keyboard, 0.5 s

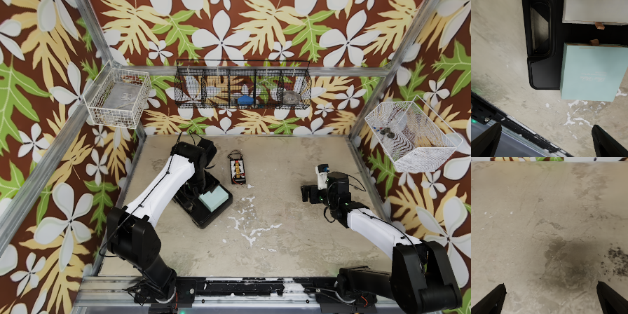R 320 783 469, -11 66 75, 99 5 10, 94. L -126 703 379, -1 100 -2, 72 2 69, 94. Camera 883, 0 78 63, 100 0 0

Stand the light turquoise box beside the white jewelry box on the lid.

esc
